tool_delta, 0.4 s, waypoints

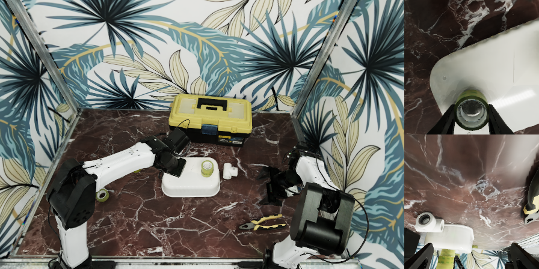R 241 798 375, -50 86 7, -3 7 -100, 89. L -86 791 458, 12 95 30, 93 0 -36, 41. Camera 883, 2 78 62, 100 -3 0

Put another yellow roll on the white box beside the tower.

R500500500500500500501 L500495473501495503529
